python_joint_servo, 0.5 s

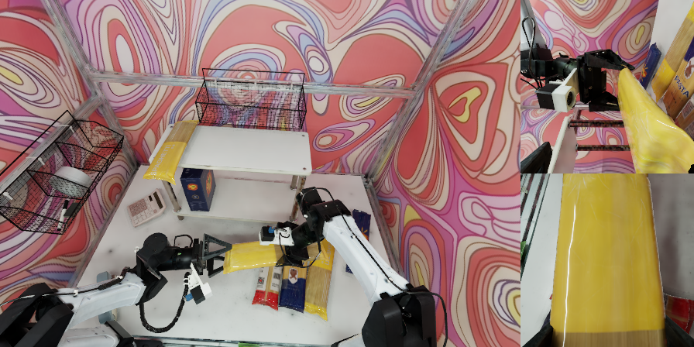R joints 19 89 76 -69 -35 -77, 250 -114 183, -8 59 -80, 99 14 1, 76. L joints -30 77 22 55 53 90, 218 26 214, 14 -99 0, 0 0 -100, 93. Camera -61 -64 861, 68 2 -74, 5 -100 2
right.servo_j([0.337, 1.558, 1.329, -1.208, -0.616, -1.346])
right.gripper.move(0.076)
left.servo_j([-0.521, 1.338, 0.384, 0.954, 0.918, 1.573])
left.gripper.move(0.093)

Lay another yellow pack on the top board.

right.servo_j([0.336, 1.544, 1.375, -1.205, -0.721, -1.352])
right.gripper.move(0.036)
left.servo_j([-0.602, 1.417, 0.444, 0.954, 0.812, 1.578])
left.gripper.move(0.094)
